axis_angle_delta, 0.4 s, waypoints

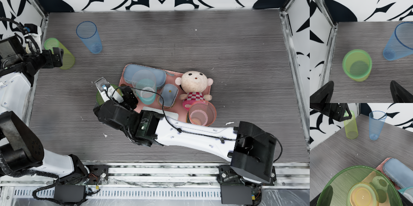R 247 175 192, 68 52 -52, 61 -79 0, 81. L 443 425 160, 75 -3 -66, -4 -100 0, 89. Camera 2 1 873, 31 3 -95, 0 -100 -3

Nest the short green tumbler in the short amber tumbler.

right position: 0.2 -0.3 0.0; rotation: 0.40 -0.60 -0.69 1.9; gripper: 7.5
left position: 0.4 0.8 1.1; rotation: 0.28 -0.59 0.76 2.1; gripper: 9.0
